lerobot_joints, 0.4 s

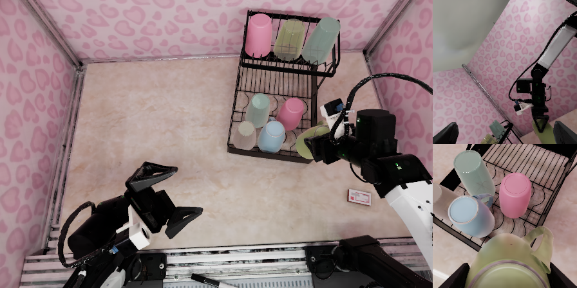R joints 7 64 52 -36 -10 -9, 310 -238 193, 62 25 -75, 35 -94 -3, 74. L joints -20 42 14 76 53 6, 132 109 377, 11 -89 44, -64 -41 -65, 90. Camera 27 52 860, 38 -1 -93, -4 -100 -1
{"right_j1.pos": 6.7, "right_j2.pos": 63.5, "right_j3.pos": 51.6, "right_j4.pos": -36.3, "right_j5.pos": -9.9, "right_j6.pos": -8.8, "right_grip.pos": 82, "left_j1.pos": -20.3, "left_j2.pos": 42.5, "left_j3.pos": 14.4, "left_j4.pos": 75.6, "left_j5.pos": 52.8, "left_j6.pos": 6.1, "left_grip.pos": 100}

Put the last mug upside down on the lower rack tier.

{"right_j1.pos": 7.5, "right_j2.pos": 66.4, "right_j3.pos": 51.5, "right_j4.pos": -36.1, "right_j5.pos": -7.7, "right_j6.pos": -9.4, "right_grip.pos": 37, "left_j1.pos": -19.9, "left_j2.pos": 43.0, "left_j3.pos": 14.0, "left_j4.pos": 73.3, "left_j5.pos": 53.7, "left_j6.pos": 5.2, "left_grip.pos": 100}
